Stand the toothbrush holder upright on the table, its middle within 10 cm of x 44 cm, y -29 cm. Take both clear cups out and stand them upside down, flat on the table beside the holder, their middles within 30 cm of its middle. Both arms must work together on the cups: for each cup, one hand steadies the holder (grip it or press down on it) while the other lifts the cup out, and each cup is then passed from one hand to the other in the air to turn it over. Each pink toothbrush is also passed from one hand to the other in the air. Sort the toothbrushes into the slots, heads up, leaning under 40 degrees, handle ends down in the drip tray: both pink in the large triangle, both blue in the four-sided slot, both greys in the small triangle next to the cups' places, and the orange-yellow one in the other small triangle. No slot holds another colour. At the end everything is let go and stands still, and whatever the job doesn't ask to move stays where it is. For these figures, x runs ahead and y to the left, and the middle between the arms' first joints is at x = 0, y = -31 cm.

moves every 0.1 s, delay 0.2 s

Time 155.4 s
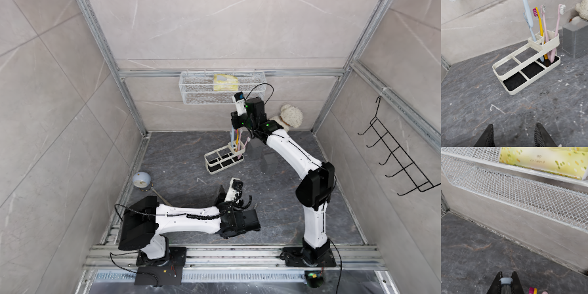C550 R514642415454537581587501549009 L503675336489529595595532501033

R498513507
R499508506
R499505504
R500504504
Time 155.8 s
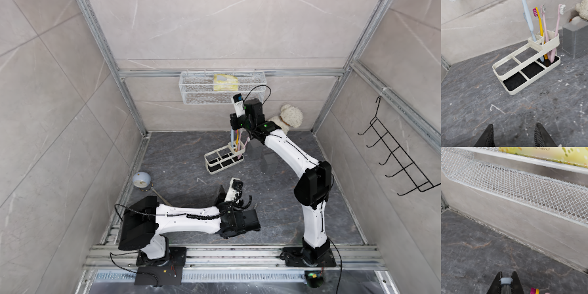C550 R513646417454538580587501550009 L503675336489529595595532501033

R500504504
R500504504
R500505503
R501505503
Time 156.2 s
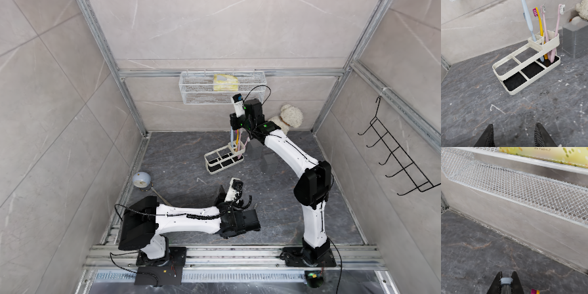C550 R513646417453538580587501550009 L503675336489529595595532501033

R500505501
R500504500
R500504500
R500504499
